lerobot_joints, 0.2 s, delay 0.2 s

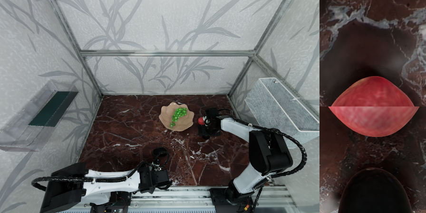R joints 9 101 60 -35 2 8, 351 -256 28, 24 0 -97, 2 -100 0, 83. L joints -77 78 37 -48 -12 -48, 74 126 24, 21 4 -98, -48 -86 -14, 52. Camera -50 60 798, 64 0 -77, 0 -100 0
{"right_j1.pos": 9.4, "right_j2.pos": 101.2, "right_j3.pos": 59.8, "right_j4.pos": -35.1, "right_j5.pos": 2.3, "right_j6.pos": 8.1, "right_grip.pos": 89, "left_j1.pos": -76.7, "left_j2.pos": 77.6, "left_j3.pos": 36.5, "left_j4.pos": -47.9, "left_j5.pos": -12.0, "left_j6.pos": -47.9, "left_grip.pos": 56}

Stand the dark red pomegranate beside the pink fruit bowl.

{"right_j1.pos": 9.5, "right_j2.pos": 99.7, "right_j3.pos": 60.3, "right_j4.pos": -37.3, "right_j5.pos": 2.4, "right_j6.pos": 8.1, "right_grip.pos": 89, "left_j1.pos": -76.6, "left_j2.pos": 76.1, "left_j3.pos": 38.6, "left_j4.pos": -50.6, "left_j5.pos": -11.9, "left_j6.pos": -47.1, "left_grip.pos": 41}
